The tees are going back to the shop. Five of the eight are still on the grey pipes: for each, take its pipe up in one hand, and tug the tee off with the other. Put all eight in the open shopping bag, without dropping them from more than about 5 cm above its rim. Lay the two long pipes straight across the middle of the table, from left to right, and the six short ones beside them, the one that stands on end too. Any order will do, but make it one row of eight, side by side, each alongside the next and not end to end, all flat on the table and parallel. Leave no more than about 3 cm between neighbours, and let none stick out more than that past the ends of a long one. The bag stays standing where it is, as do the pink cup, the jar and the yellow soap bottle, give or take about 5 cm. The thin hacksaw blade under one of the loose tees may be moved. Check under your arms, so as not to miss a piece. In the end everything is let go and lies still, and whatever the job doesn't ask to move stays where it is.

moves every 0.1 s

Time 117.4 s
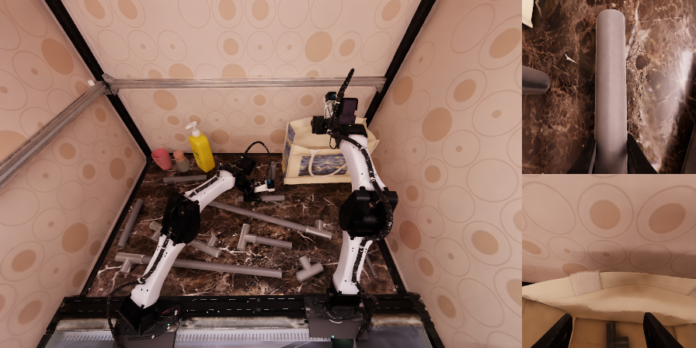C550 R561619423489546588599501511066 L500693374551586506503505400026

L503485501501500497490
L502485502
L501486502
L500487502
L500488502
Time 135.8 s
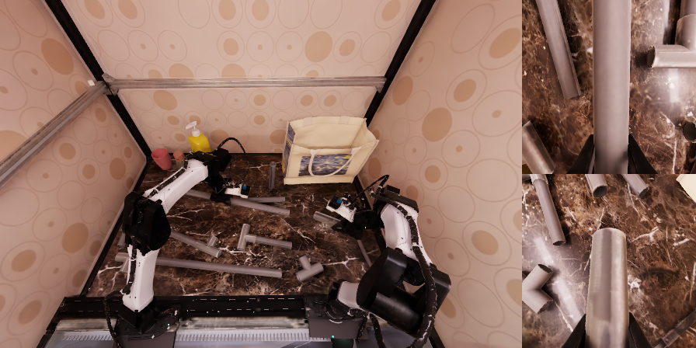C550 R567666329453584528551500586032 L467675358526597498483502401026

R504461523501522496490 L553521512499488490490
R505462524502521494490 L552520514499488489490
R508461525503521493490 L552520515500488489490
R509460526504520491490 L552522515500488489490
R510459528506519490490 L543531513501490490490
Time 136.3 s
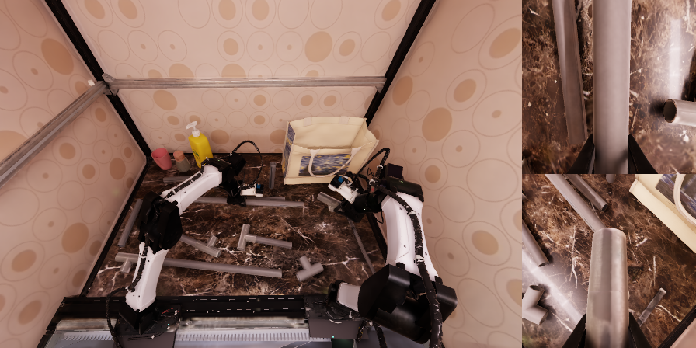C550 R568649339468586539570493571032 L484682361534594501497502400026

R511460528507519490490 L534538511501492491490
R512461529507519490490 L523533508500495493490
R513462531508519490490 L516525507500497495490
R514463532508518490490 L514515506500498496490
R514463533509518490490 L512511504500499496490
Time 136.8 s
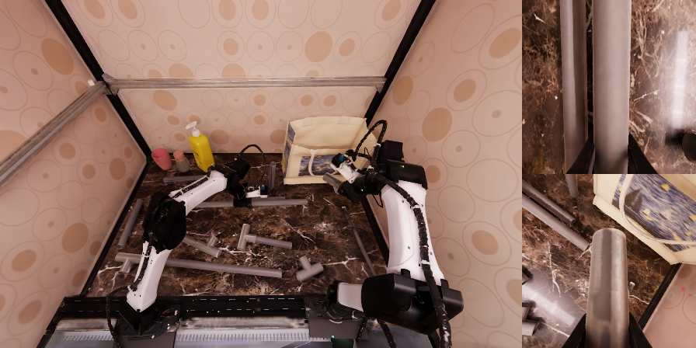C550 R570634349486586549580480557032 L488688363538592505503504400026

R514461534510518490490 L511512502499500497490
R513460535512518491490 L510512501
R512460535513518492490 L508512499
R511460536513518493490 L506508499
R509459538515518494490 L505503499
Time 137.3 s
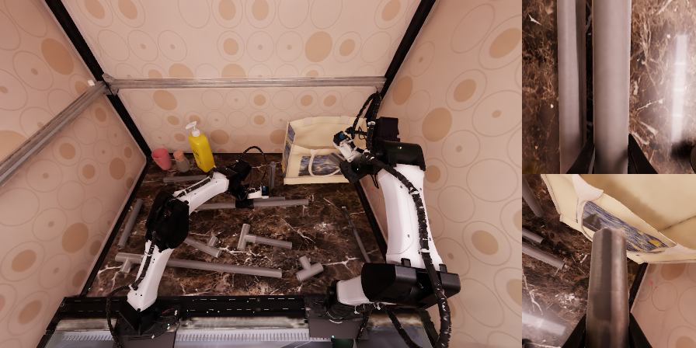C550 R572621361504581558586467540032 L490691363540592504503503400026

R508459540516518495490 L503499500
R505461541517519498490
R504460544518520501490
R501463547519520504490
R499466548520520507490
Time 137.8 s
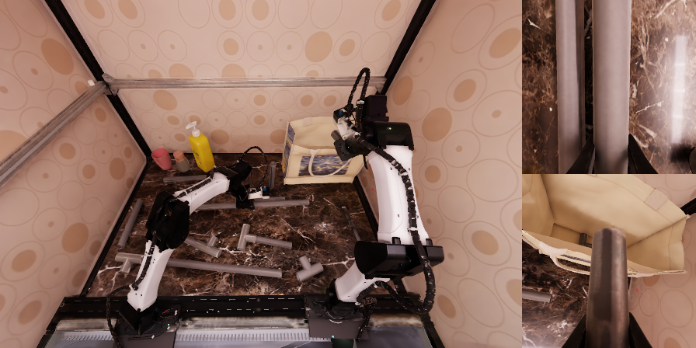C550 R571610375515573566591463520032 L491691363540591504503503400026

R495474549520520511490
R493479552520521513490
R491487553521521515490
R490494553521520516490
R490500551520520517490
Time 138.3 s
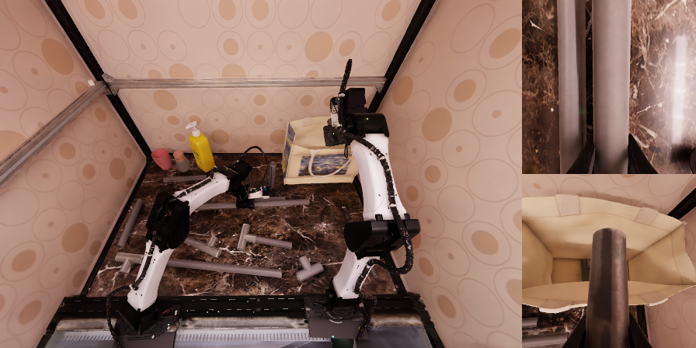C550 R567611389519569570597475499032 L491691364541591504503503400026

R491502551520520517490
R494499540517516512490
R495499538516515510490
R497496535516514508490
R497496535515514507490
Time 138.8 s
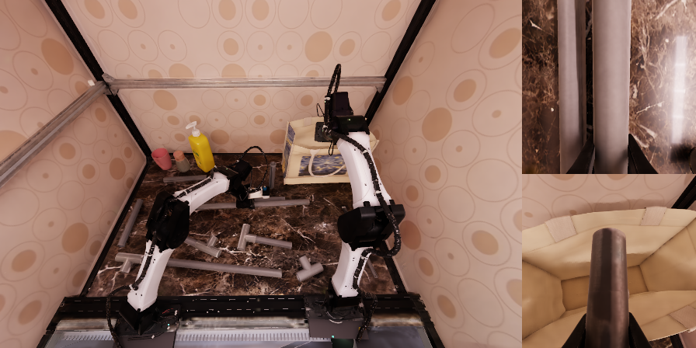C550 R564618401522566572597491479032 L491691363540591504503503400026

R497494530514511505490
R499492525514510504490
R500488521514508502490
R501489520513508501490
R500494518511507501490
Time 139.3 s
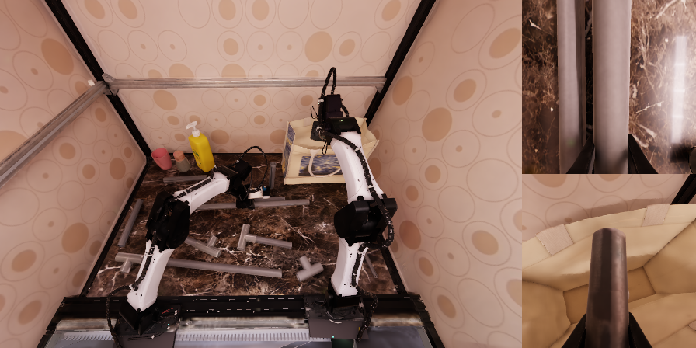C550 R563621405525564572596495471032 L491691363540591504503503400026

R499497518510506500490
R499500518510506500490
R499500518510505500490
R499499518510505500490
R500494517510504500490
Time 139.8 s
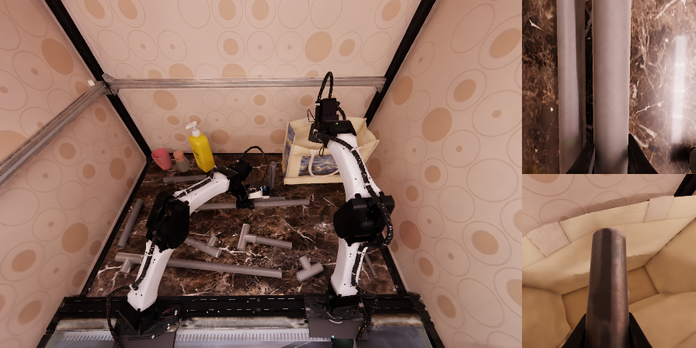C550 R563625407527564572595496468032 L491691363540591504503503400026

R500490515510504500490
R499490514509504500490
R499490513509503500490
R499490513509503499490
R499488512509503499490
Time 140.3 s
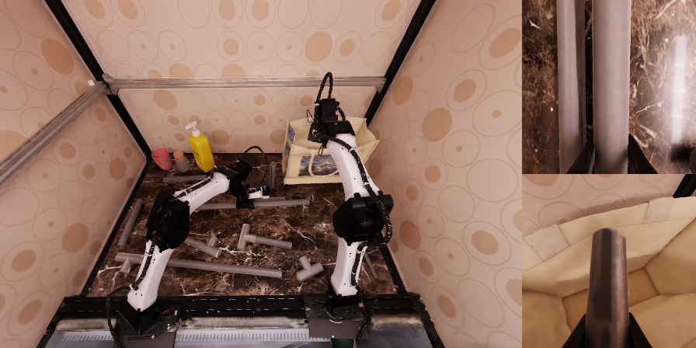C550 R563624408528562573594497466032 L491691363540591504503503400026

R499489511508502500490
R500492509507502500490
R501495507505501500490
R501497505503501500490
R500497502
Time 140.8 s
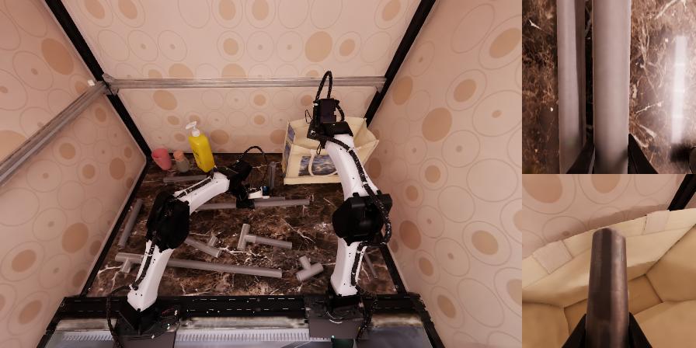C550 R563623411530558576593499464032 L491691363540591504503503400026

R500497501
hold
hold
hold
R500498499
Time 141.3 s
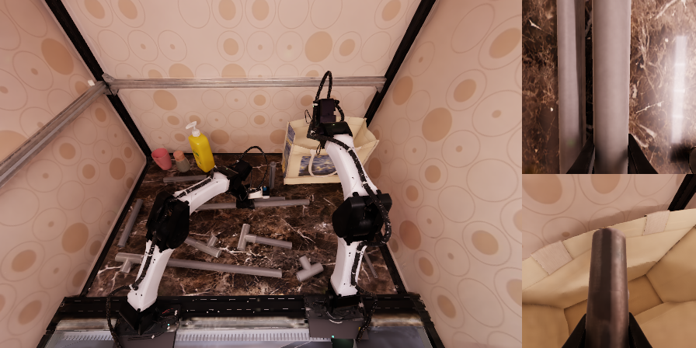C550 R563623411530558576593499464032 L491691363540591504503503400026

R499497499
R500498499
R500498499
hold
hold
R500500499500499500536 L500505499499500502490
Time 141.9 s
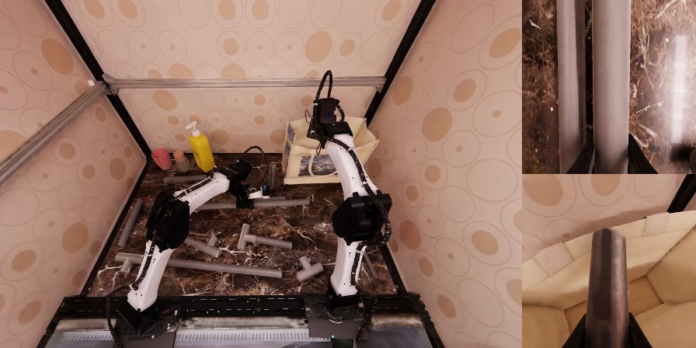C550 R563622411530557576593499464034 L491691363540591504503503400026

R500500499500499500536 L499510498498500504490
R499500499500499500530 L499514498497500504490
L498517495496500504490
R496493491500498500500 L498516494496500504490
R493485482499497499500 L499513494497500503490
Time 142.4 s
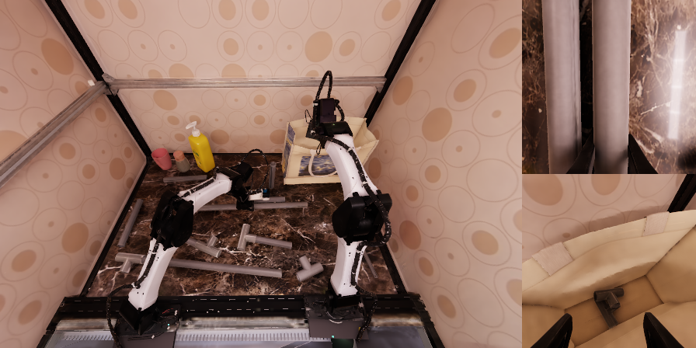C550 R563623411530558576593499464066 L490696363536593501503500400026

R490479470501494496500 L500508495
R487472459504492494500 L501506496
R488468453509490490500 L501505496
R490461457514489488500 L500505496
R489465463517489485495 L500506496498500501514
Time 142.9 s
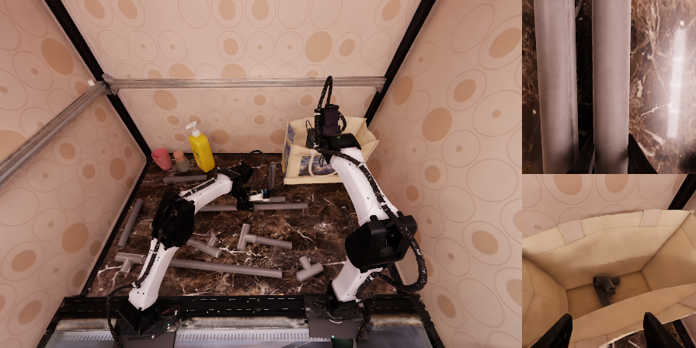C550 R558617394526553581596492475065 L490697363536593501503500400026

R487469468519488482495 L500505496498500501511
R482477473519488480495 L501505496498500501510
R480481476519487479500 L500505496
R479481479520487478500 L500505496
R479482479519487478500 L500504497
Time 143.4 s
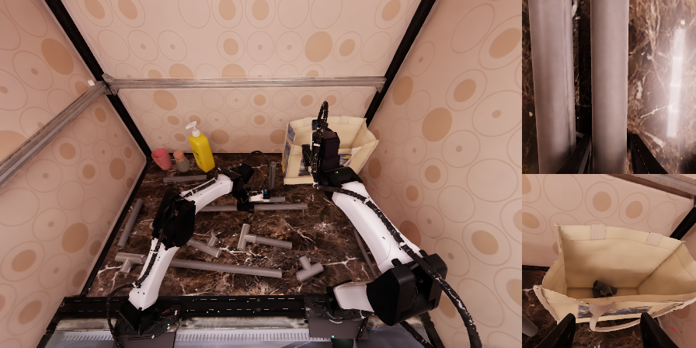C550 R550616381518533592596473491060 L490698363535593500503499400037

R476483477518488478500 L501498499500500500500
R474484476517488478500 L501493500501500499500
R471489474514488478494 L502485502503500498500
R472493474511489478494 L503477503504500497500
R471497474507490480495 L503466504506500496500
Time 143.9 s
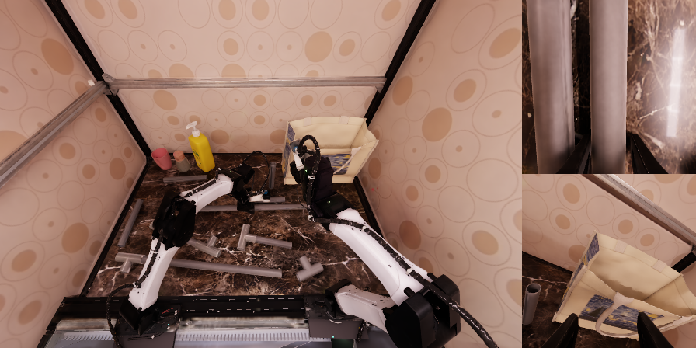C550 R537617371505518598586449505055 L491698363535593500503499400037

R472501474504491482500 L504454506508500494500
R472506475500492484500 L500446504508500494500
R473510475497493486500 L496442502507501494500
R473515476493494487500 L483448494504501495505
R474522475490495488500 L472457487501502495505
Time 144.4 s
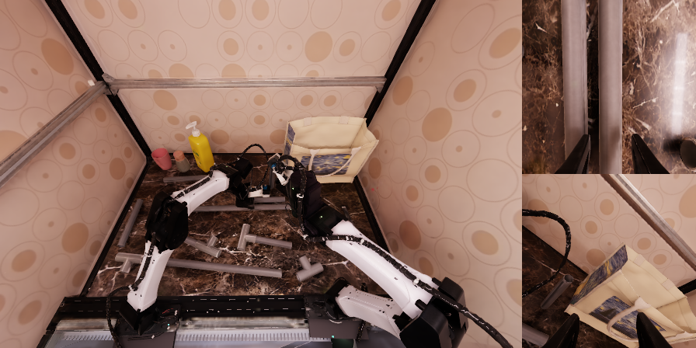C550 R522620361493519598574435518053 L490686362539592504503503400040

R475526475487495489495 L463465481499503495508
R475525476486496491495 L458469482499503495505
R475523477485496493500 L459470483500503494507
R474523479484496495500 L462471481501504493505
R474525479482496496500 L464471479501504493507
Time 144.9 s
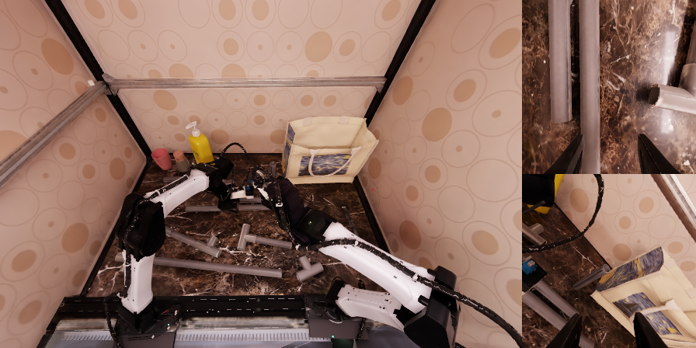C550 R509628351485536592564432537049 L474680355541591500503499400050

R474527478481496497500 L464471479501504493505
R473528477480496498500 L464472479501503493507
R472529476480495499500 L464474478500503493505
R471530476479494500500 L463475477500503493507
R470530475479493501500 L463476476500502492500
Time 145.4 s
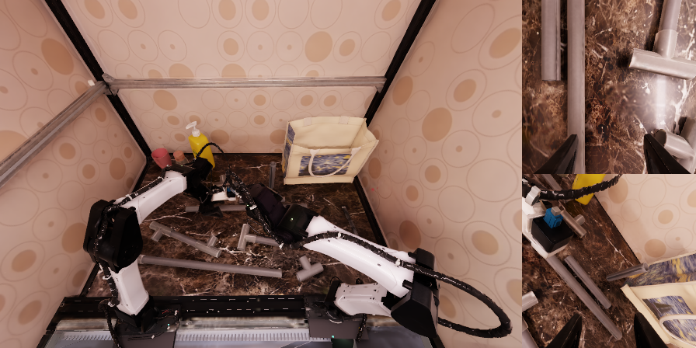C550 R496637343479556580558441556049 L459675348545589498503497400061

R470529475479493502500 L463477475500502492506
R469528474479492502500 L463477474500501492500
R468528474480492503500 L465477474500501492500
R467528473480491503500 L465478473500501493500
R466528473481491503500 L465479472500500493500
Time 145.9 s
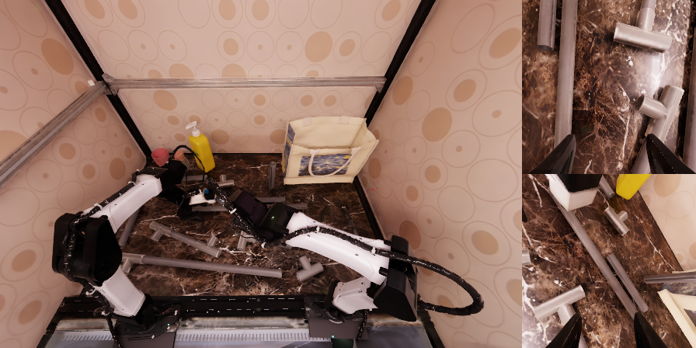C550 R483647334470572563552457574049 L443670342550587499506495400065

R465526473481490503500 L465480471500499492500
R465525473482490503500 L465480470500498492500
R465525473483490504500 L466480470500498492500
R466525473484489503500 L467480470500497492500
R465525473485489503500 L468481470500497492500
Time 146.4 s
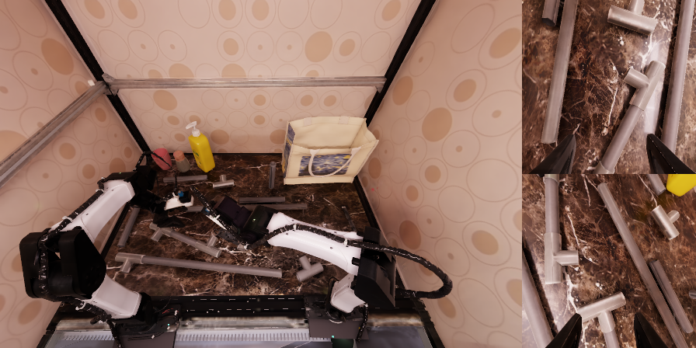C550 R471658325462582543542474587049 L427665334554584503514494401065

R463523474486489503500 L469482469500495492500
R462521474488489504500 L469482469501495491500
R462521474489489504500 L470482468501494491500
R463521474490489503500 L471481469501493491500
R463522474490489502500 L473481469502492491500
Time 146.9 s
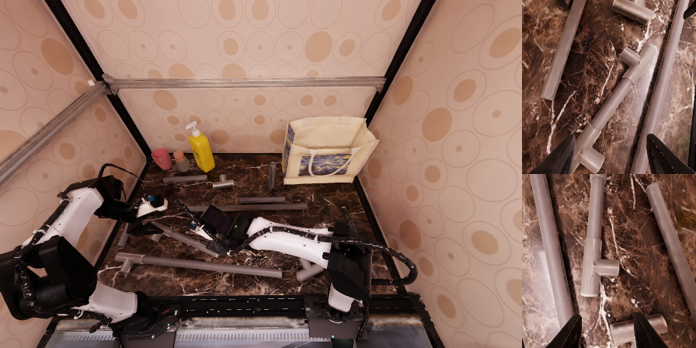C550 R458668316457586526530486594049 L410661327558581511527493404065

R463522474491489501500 L474481469502491491500
R474515481493492501500 L487485475502494492500
R478514482494492501500 L500488482502499494500
R481513483495492500500 L509490487501502495500
R479514483495492500500 L511491490501502496500
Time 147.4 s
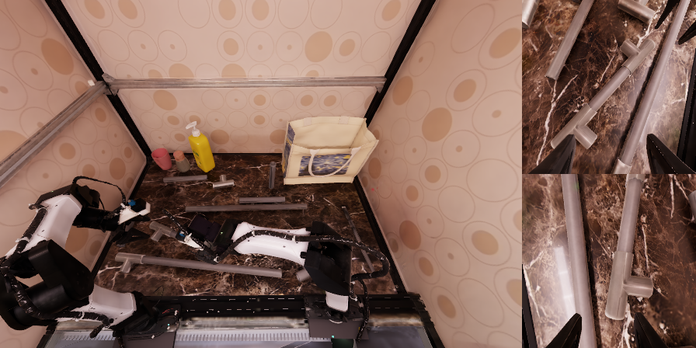C550 R449674309455588516521493598049 L402659322560578516534493406065

R483512486496493500500 L510491491501501496500
R487511487497494499500 L510492492501501496500
R489509490497495499500 L508493493501500497500
R488509490497495500500 L506495495
R490510489497495499500 L503498497
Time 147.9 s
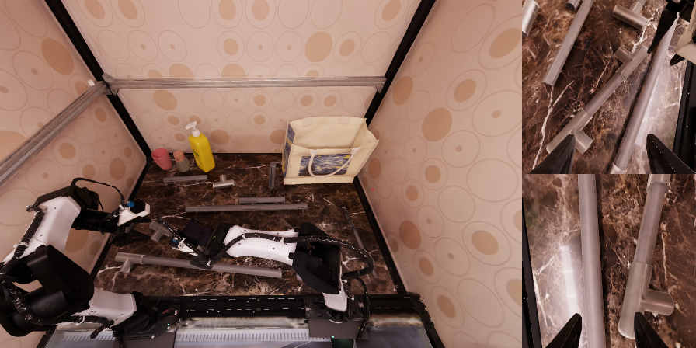C550 R445678306454588511516496599049 L405656320563576517533493406065

R492510490497495499500
R492509490497495499500
R492508491497495499500
R491509491498495499500
R493507492498496499500
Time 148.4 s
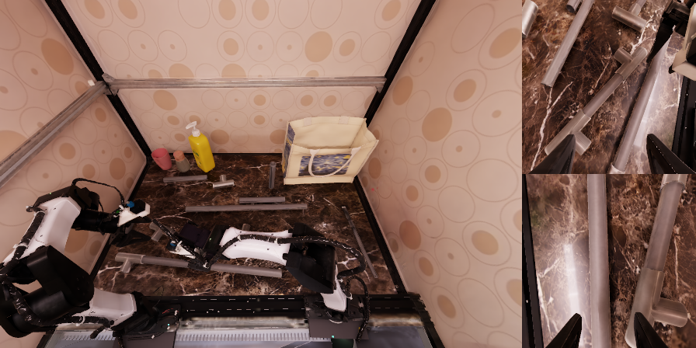C550 R443680304455589508513497599049 L405656320563576517533493406065

R496506493498497499500
R497504494498497499500
R498503496
R498504496
R498505496
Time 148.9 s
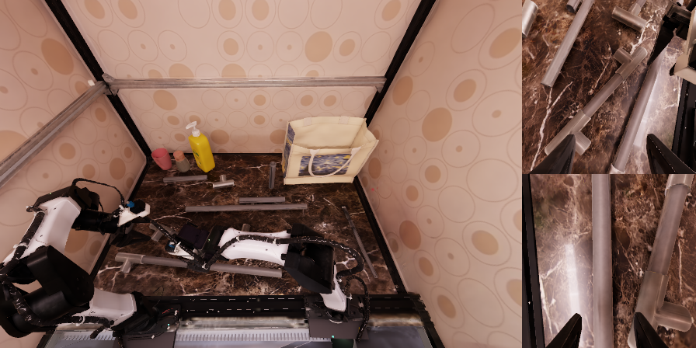C550 R442680303454589507512498599049 L405656320563576517533493406065

R499505496
R500504497
R502501497
R502500498
hold
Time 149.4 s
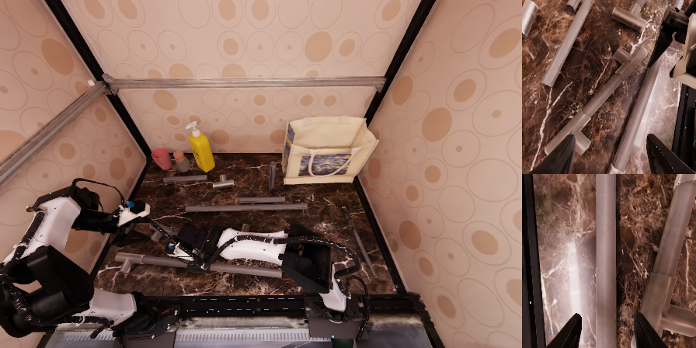C550 R442682302455589505510499599049 L405656320563576517533493406065

hold
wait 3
R501506500500501499500
R502514500499501497500
R503523500498500494500
R504529500498500493500
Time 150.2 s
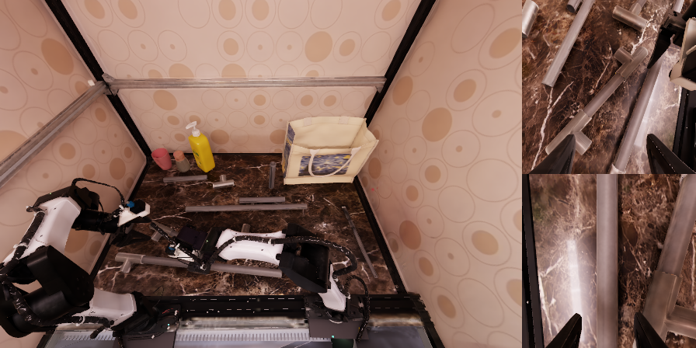C550 R442685302458591505510500600049 L405657320563576517533493406065

R505528500498500493500
R504518500499501495500
R503513500499501497500
R503512500499501497500
R503513501499501497500
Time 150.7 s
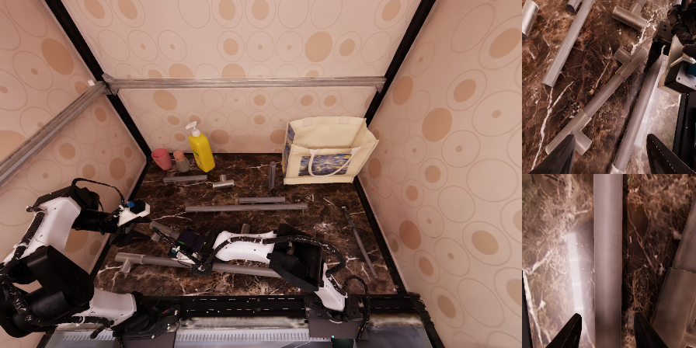C550 R443691301463593503510501600049 L405657320563576517533493406065

R503514500499501497500
R503512500499501497500
R503512501
R503513500499501497500
R503512500499501497500
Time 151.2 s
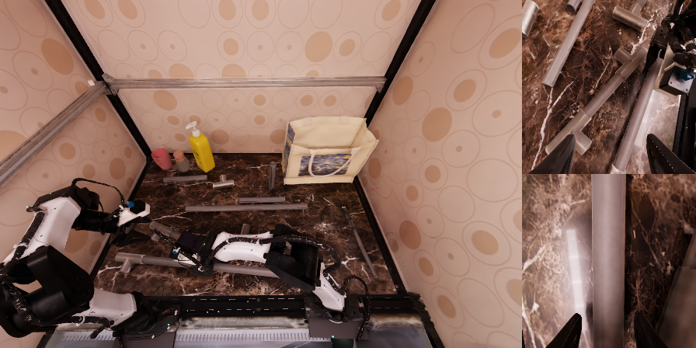C550 R444694301465594502510501600049 L405657320563576517533493406065

R503510501
R502506501
R501504501
R501504501
R502504501
R502504501
R502503501
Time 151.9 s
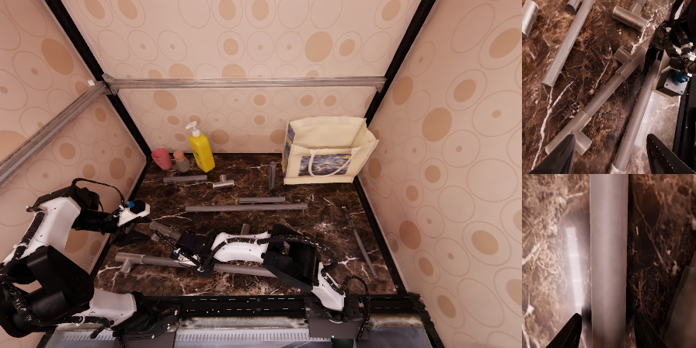C550 R444696301466594502510501600049 L405657320563576517533493406065

R502502501
R501502501
hold
hold
hold
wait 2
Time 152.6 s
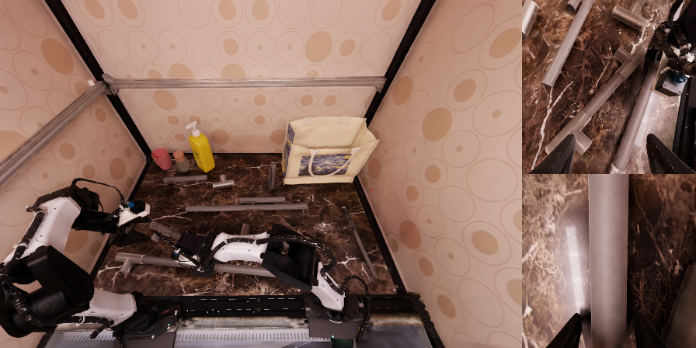C550 R444696301467594502510502599049 L405657320563576517533493406065

R501499500501500500460
R501500500501500500460
R501500500500500500471
R501500501500500500475
R501500500500500500475
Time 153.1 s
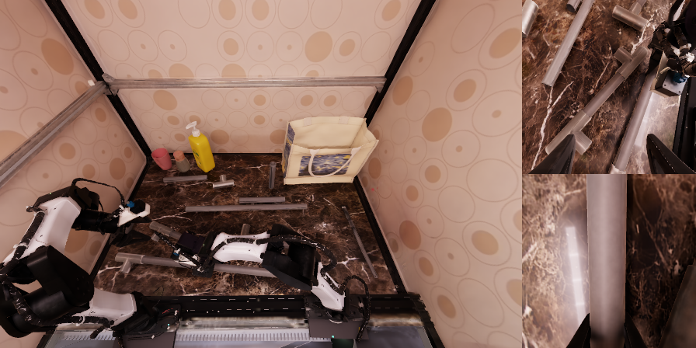C550 R444696301467594502510502599027 L405657320563576517533493406065

R501499500500500500475
R500488500
R501478500
R501463501501499500490
R502451502501498501490
R508446510502495502490
R514443518503493503490
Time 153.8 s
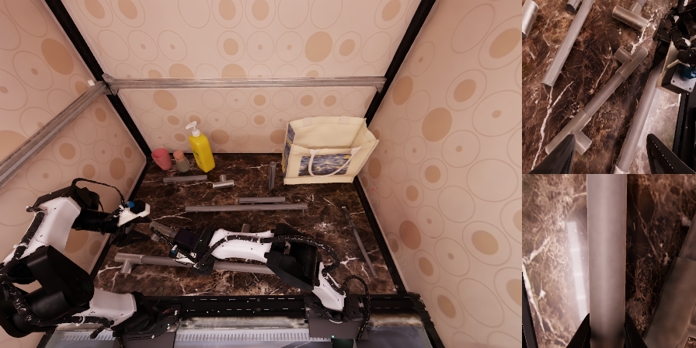C550 R446690301471596501508502600027 L405657320563576517533493406065

R520447526503491504490
R524454531503490505490
R526461530502488505490
R526465527502487505490
R527469524502486505490
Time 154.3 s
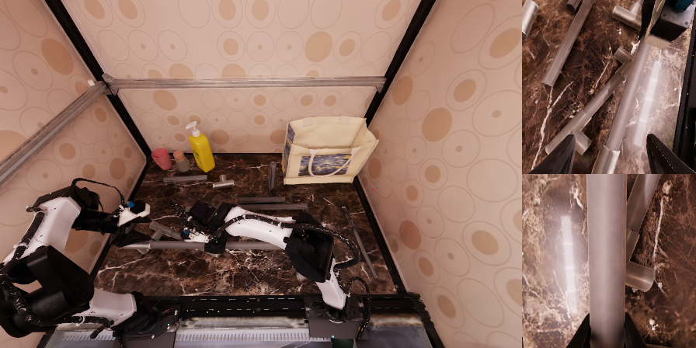C550 R456679316471596501502500600027 L405657320563576517533493406065

R527472523502485504490
R528474523502485504490
R529475523502485504490
R528475524502485505490
R527473524502485506490
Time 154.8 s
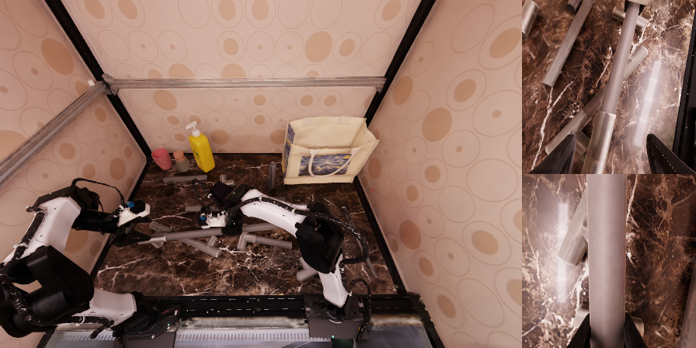C550 R468677327472596498491499600027 L405657320563576517533493406065

R526472524502485506490
R525471525503485507490
R514472515503488507490
R512475512502488507490
R511477511502489506490
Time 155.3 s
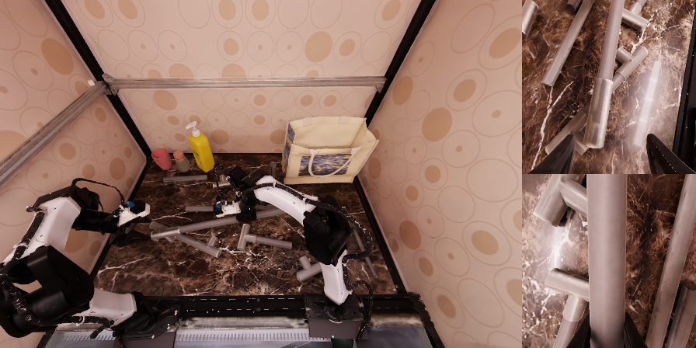C550 R479674339472596496480498598027 L405657320563576517533493406065

R510477512502489506490
R507480509501492506490
R507484507500493505490
R505487504499493504490
R504488504499493504490
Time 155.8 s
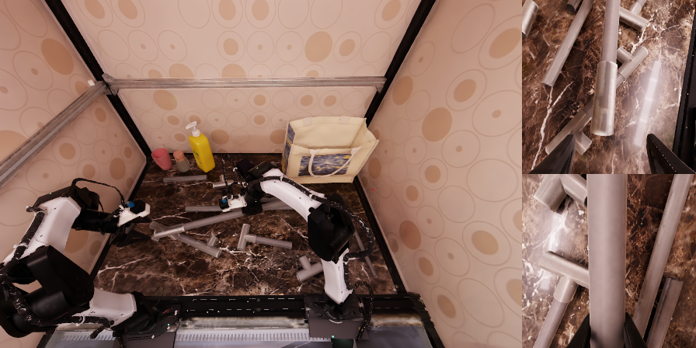C550 R484670344470595496474495596027 L405657320563576517533493406065

R504490504499494504490
R503493504499494504490
R502494503498495504490
R501493503498495504490
R501493503499495504490
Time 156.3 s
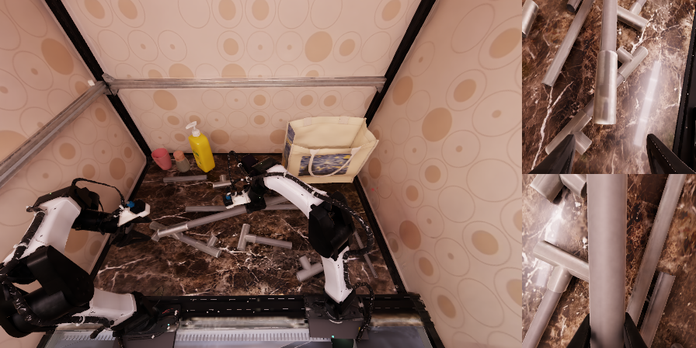C550 R486669347469595496471494595027 L405657320563576517533493406065

R500493501499496504490
R498493499498497504490
R496493497498497504490
R496493497498497504490
R496494497498498503490
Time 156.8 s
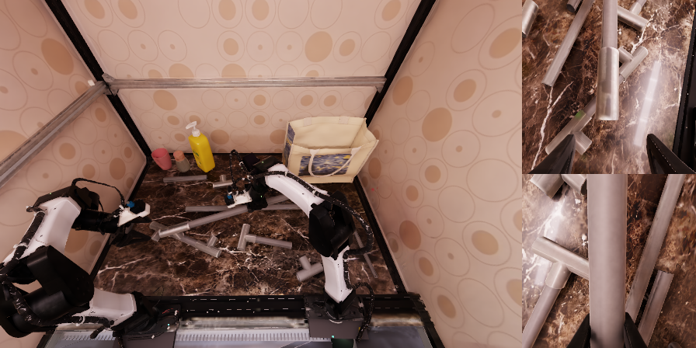C550 R487669347469595496469494595027 L405657320563576517533493406065

R496494498498498503490
R496495498499498503490
R498497498
R499499498
hold
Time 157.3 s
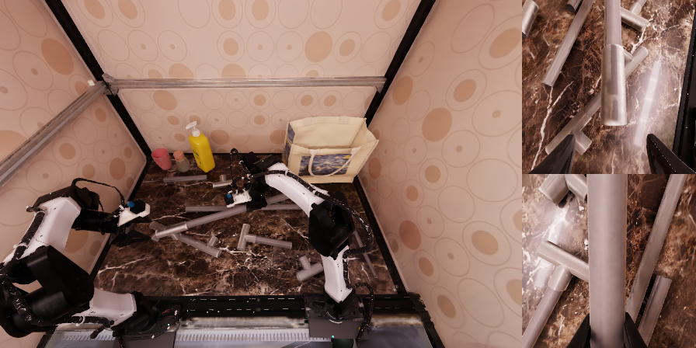C550 R486668347466594494468494594027 L405657320563576517533493406065

hold
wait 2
L505507500500499500500
L509514499500497500500
L515520501501496501500
L517521506503495502500
